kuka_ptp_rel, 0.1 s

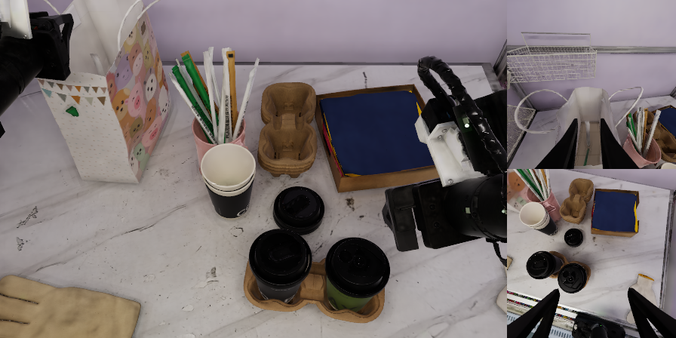R joints 22 53 66 -69 4 6, 205 -228 249, 55 15 -82, 26 -96 0, 93. L joints -6 75 59 7 3 0, 438 249 339, 98 -16 -14, -16 -99 1, 26. Camera -104 -30 722, 61 2 -79, 2 -100 -1

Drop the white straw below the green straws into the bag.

R: GRIP(93.1)
L: PTP_REL {A1 -0.25, A2 -2.14, A3 -0.04, A4 -2.73, A5 -0.51, A6 -0.07}
L: GRIP(26.5)
